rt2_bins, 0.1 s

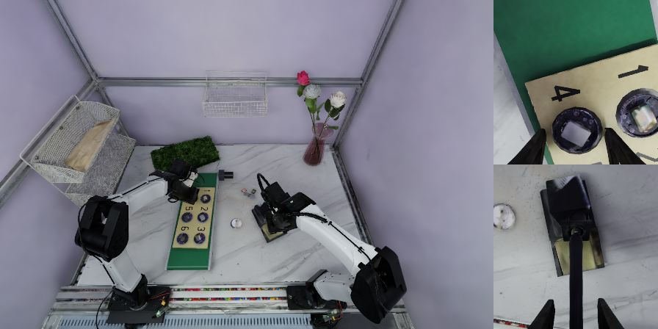R 216 -177 127, 24 5 -97, 21 -98 1, 41. L 374 182 68, 31 -10 -95, -31 -95 0, 56. Camera -126 -59 897, 63 -1 -77, -1 -100 0

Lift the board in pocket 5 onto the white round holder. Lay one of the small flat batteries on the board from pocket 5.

0 130 129 136 129 127 129 142 128 128 128 128 128 128 99
